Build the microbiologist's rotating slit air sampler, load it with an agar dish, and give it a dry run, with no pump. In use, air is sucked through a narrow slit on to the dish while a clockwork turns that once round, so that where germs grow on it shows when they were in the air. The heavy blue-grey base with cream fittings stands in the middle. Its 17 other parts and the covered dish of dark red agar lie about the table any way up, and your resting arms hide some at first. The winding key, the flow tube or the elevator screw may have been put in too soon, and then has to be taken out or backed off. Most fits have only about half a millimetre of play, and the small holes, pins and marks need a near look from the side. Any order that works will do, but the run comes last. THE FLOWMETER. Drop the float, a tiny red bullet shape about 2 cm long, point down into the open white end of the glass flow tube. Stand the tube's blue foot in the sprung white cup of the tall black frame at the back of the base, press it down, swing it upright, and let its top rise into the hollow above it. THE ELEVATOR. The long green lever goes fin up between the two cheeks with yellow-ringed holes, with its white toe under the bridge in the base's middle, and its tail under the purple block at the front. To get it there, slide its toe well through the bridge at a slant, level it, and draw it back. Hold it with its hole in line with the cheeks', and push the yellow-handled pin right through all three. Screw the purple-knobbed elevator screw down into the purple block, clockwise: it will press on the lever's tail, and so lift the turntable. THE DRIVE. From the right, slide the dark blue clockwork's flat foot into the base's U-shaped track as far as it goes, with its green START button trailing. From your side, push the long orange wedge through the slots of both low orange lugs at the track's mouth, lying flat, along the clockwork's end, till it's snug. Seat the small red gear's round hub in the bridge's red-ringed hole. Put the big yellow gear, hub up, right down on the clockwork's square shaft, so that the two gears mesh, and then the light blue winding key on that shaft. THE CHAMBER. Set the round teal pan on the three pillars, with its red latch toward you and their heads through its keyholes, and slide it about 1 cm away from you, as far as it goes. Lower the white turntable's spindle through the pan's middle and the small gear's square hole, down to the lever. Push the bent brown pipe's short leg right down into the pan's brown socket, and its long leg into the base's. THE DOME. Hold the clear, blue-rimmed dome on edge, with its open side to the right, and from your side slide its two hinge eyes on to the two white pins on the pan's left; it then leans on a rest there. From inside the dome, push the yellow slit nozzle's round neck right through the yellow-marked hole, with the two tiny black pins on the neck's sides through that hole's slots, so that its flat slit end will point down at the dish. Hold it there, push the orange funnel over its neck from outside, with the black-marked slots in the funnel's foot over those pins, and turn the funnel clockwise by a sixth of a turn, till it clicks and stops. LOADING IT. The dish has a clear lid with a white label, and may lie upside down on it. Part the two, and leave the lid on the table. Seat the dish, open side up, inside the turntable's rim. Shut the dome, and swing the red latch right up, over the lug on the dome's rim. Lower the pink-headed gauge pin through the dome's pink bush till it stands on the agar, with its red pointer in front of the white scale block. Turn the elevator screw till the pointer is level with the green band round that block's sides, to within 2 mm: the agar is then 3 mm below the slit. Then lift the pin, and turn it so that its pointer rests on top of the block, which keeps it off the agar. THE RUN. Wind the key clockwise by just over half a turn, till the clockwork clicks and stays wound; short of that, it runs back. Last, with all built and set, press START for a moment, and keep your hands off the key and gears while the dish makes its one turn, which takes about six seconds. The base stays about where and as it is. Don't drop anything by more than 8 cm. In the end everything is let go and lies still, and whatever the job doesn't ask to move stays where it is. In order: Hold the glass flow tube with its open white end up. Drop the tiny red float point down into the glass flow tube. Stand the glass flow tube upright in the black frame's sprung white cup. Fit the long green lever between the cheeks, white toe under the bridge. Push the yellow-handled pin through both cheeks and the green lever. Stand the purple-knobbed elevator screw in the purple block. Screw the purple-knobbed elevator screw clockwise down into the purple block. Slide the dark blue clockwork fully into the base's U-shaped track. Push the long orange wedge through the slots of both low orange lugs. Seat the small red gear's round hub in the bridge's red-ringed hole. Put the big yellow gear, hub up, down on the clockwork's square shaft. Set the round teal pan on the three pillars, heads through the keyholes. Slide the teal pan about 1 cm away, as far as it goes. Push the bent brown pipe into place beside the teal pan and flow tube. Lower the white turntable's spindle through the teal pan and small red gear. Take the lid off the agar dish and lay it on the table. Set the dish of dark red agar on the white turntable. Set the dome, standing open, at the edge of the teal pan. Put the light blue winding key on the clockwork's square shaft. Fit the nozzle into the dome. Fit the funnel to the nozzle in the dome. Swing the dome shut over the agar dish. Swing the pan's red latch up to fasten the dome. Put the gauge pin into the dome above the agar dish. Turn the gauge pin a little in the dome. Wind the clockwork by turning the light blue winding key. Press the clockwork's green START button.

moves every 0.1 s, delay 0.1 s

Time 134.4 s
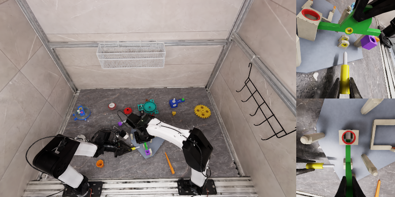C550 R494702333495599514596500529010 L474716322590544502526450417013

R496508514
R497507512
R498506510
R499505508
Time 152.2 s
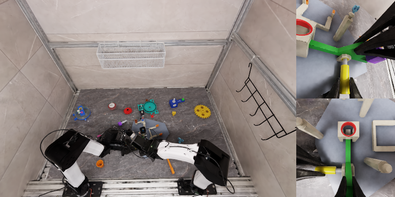C550 R496711328484586549595500530010 L483717325590543502526450417013

hold
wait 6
R500500500500500499514
R500500500500500499512
R500500501500501499510
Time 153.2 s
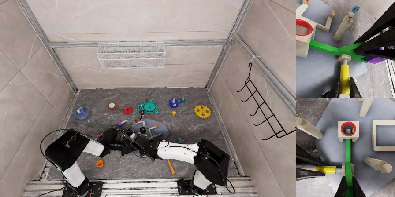C550 R496711328485586548595500530016 L483717325590543502526450417013

R498498502
R497498503
R497498503
R497499502
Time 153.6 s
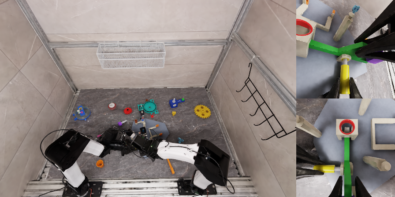C550 R496711328485587548595500530022 L483717325590543502526450417013

R498500502
hold
R500500502
R500499502
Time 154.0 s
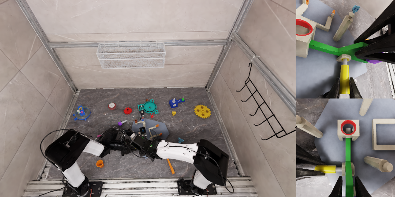C550 R496711328485587548596500530022 L483717325590543502526450417013

R500499502
R500499502
hold
hold
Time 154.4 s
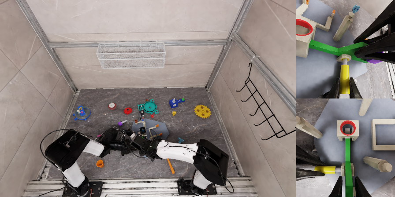C550 R496711328486586548596499529022 L483717325590543502526450417013

L502500501
L505500502
L507500503
L509500503
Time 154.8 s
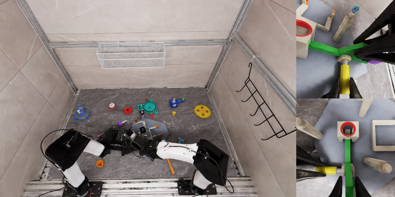C550 R496711328485586549596500529022 L484717325590543502526450417013

L508500503
L508500503
L506500502
L503500502
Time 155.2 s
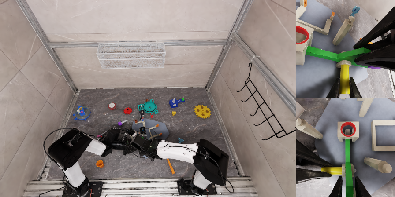C550 R496711328485586549596500529022 L486717326590543502526450417013

L503500502
L503500502
L503500502
L503500502
L503500502
L503500502
L503500502499500500514
L503500502499500500509
L503500501500500500507
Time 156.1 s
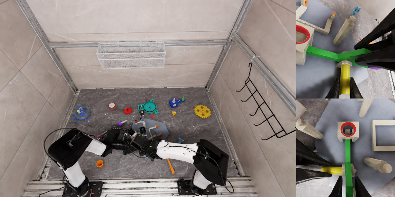C550 R496711328485586549596500529022 L487718327590544503527450418019

hold
L500500497
L500500497
L500500497
L500500497
L500500497
L500500497
L499500497
L499500498
L499500498
L499500498
hold
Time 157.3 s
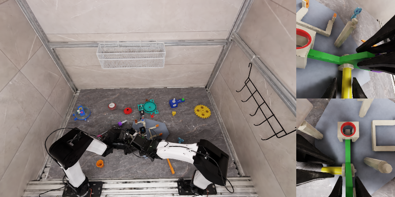C550 R496711328485586549596500529022 L487718327590544503527451417023

hold
hold
hold
hold
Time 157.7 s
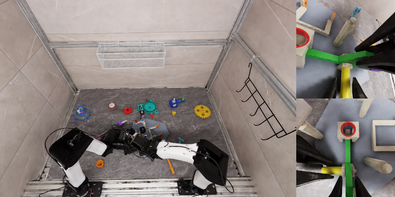C550 R496711328485586549596500529022 L487718327590543503527450418023

L498499500
L497498500
L496497499
L496496498
L495495499
L495494501
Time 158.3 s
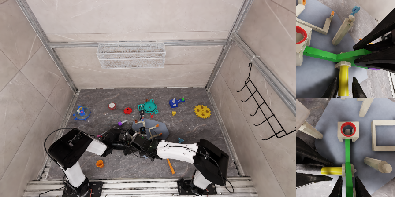C550 R496711328485586549596500529022 L487718325590544502526449418023

L495493502
L495492502
L495491502
L495490503
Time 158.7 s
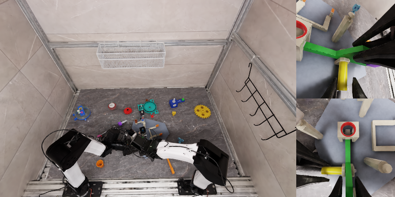C550 R496711328485586549596500529022 L485718325589545501527448419023

L494488503503500498500
L493486502503500498500
L491485500
L490484499502501499500
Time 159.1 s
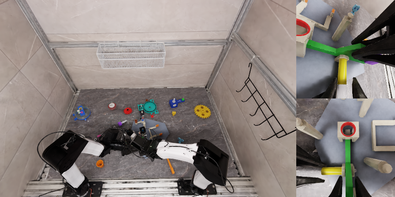C550 R496711328485586549596500529022 L483716324589545502528448419023

L486486494500502500500
L483487490499503501500
R500497498 L474489483498504504500
R500495496 L468491477498505507500
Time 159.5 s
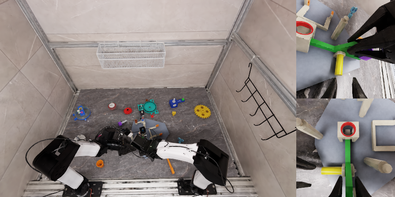C550 R496711328485586549596500529022 L479712323589545501528448419023

R501493496 L458484503511499509500
R501491495 L451478531524493509500
R501489496 L447486557528488513523
R500487497 L448494573528487517523
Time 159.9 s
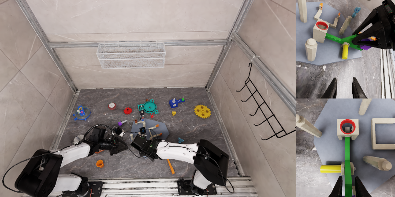C550 R496711327486587548596499529022 L466707326586550512535459416028

R499487497 L449505577524487521513
R499487498 L449513577521487523500
R499486498 L453512575518487522500
R498484498 L458507576517487519500
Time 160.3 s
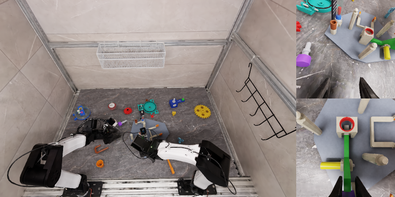C550 R497710326487587547596498530022 L451710348573560534553483417045

R498483497 L478507560513492513500
R498481497 L495511542508497509500
R499481497 L501508523505500505500
R500480496 L501501516505500504500
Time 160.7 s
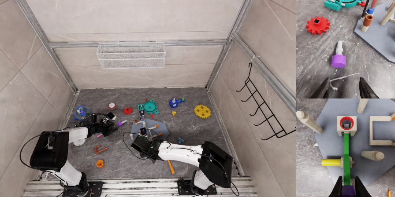C550 R498708325486587547595499530022 L445716362563565543560494420045

R501479495501499501500 L499493515506500503500
R502479494500499501500 L499491515507499502500
R493463506500494514500 L499491514506499502500
R484449518500489527500 L499492513506499502500
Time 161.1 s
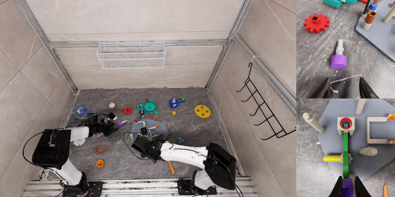C550 R498704323485587547595500531022 L445717363562566543560495420045

R490447546502492538500 L499493511504500501500
R497454566503497543500 L500495507503500501500
R505476575502501539500 L500498503
R504488576502501537500
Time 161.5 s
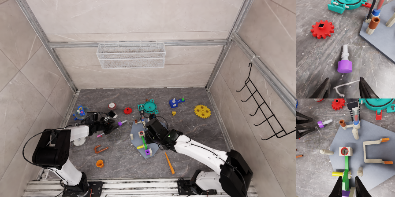C550 R502691340460577550592531525022 L445714366561565546561499420045

R498495568502500532478 L500502499
R495498560502499528478
R490497547503498524494
R487493540504498522500
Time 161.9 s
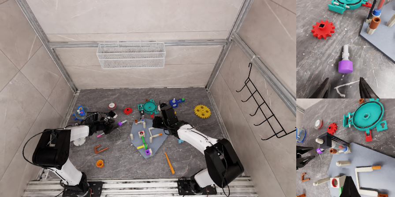C550 R509696362447567553583554514000 L445715366561565546561500420045

R485488535505498519500
R487486533506499517500
R487485530506499514500
R488487527506499512500
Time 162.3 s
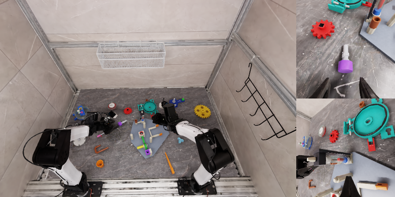C550 R507699371440559553575565512000 L445715366561565546561500420045

R486491522505499510500
R484494518505498508500
R484496514504498507500
R484495512504498506500
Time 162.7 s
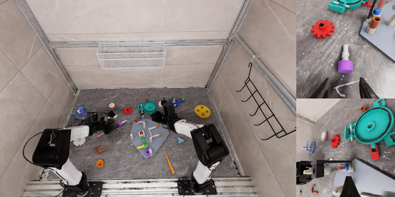C550 R506701375437556554571569511000 L445715366561565546561500420045

R485493511504498505500
R483491509504497504500
R483490508504497504500
R485491507504497504500
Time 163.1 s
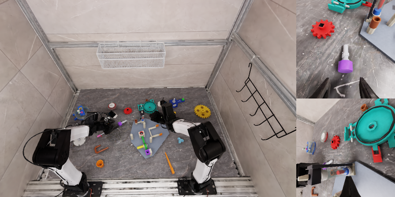C550 R504703377436555554570571511000 L445715366561565546561500420045

R487492507504498503500
R489493507504498503500
R489492507504498503500
R490491507504498503500
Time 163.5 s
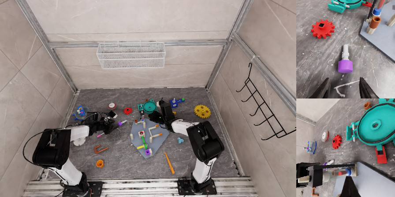C550 R502703377436554554569571511000 L445715366561565546561500420045

R490491507504499502500
R490491507504499502500
R490491507504498502500
R491492508504498503500
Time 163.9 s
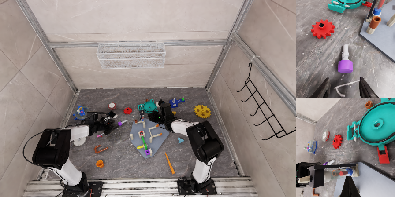C550 R501703377435554554569571512000 L445715366561565546561500420045

R491492507503498503500
R491492507503499502500
R491492507503499502500
R491492507504499502500
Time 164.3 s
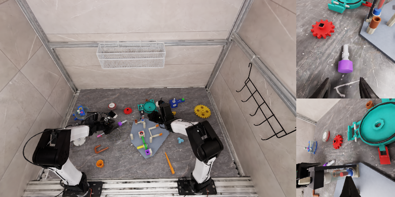C550 R500703377435554554569572512000 L445715366561565546561500420045

R492494506503498502500
R492494506503498502500
R492493506503498502500
R493493505503499502500
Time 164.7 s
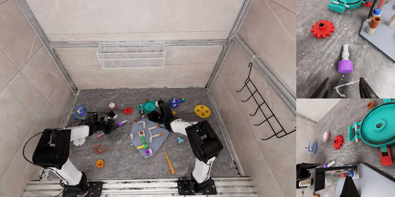C550 R500703378435553554569572512000 L445715366561565546561500420045

R495494503503499502500
R497497502
hold
hold
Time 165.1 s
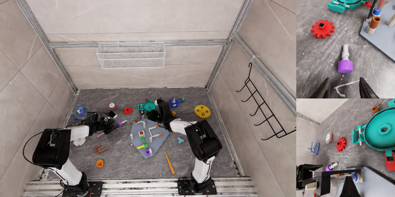C550 R498701379434551555568572515000 L445715366561565546561500420045

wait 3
R499500498
R497500498
R496500498
R495500497499500500500
R494500497
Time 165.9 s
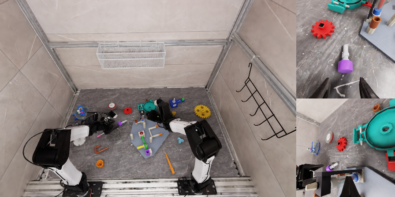C550 R498701379433551555567573515000 L445715366561565546561500420045

R493500498
R493500499
R494501499
R497502500
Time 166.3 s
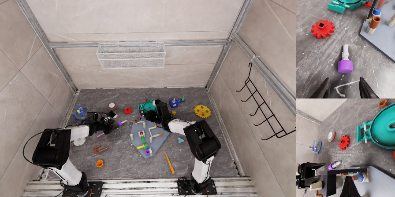C550 R495701377432550554566573515000 L445715366561565546561500420045

R499502501
R500502501
hold
hold
L504504503
